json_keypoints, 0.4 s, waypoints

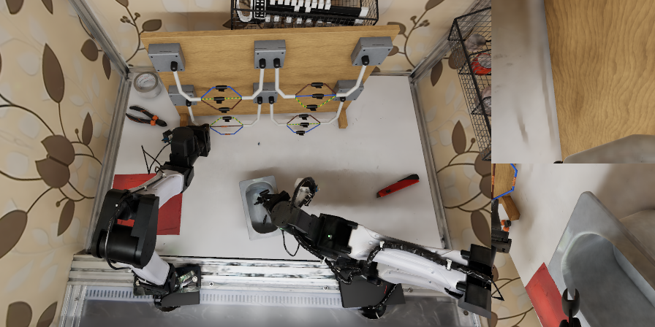R 207 -6 143, 60 45 -66, -53 -40 -75, 1. L 467 169 87, 81 -30 -50, 52 -2 86, 10. Camera 66 55 886, 32 -1 -95, -6 -100 -1
{"right": {"points": [135.5, -60.3, 222.4, 212.5, -2.0, 150.5, 201.6, -10.3, 135.0]}, "left": {"points": [369.0, 204.6, 146.6, 474.4, 168.4, 99.7, 459.0, 168.9, 74.2]}}

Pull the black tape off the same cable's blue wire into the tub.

{"right": {"points": [134.9, -61.4, 221.6, 212.0, -3.3, 149.6, 201.4, -11.3, 134.6]}, "left": {"points": [369.2, 204.7, 146.4, 472.1, 168.5, 95.4, 461.7, 168.8, 78.3]}}
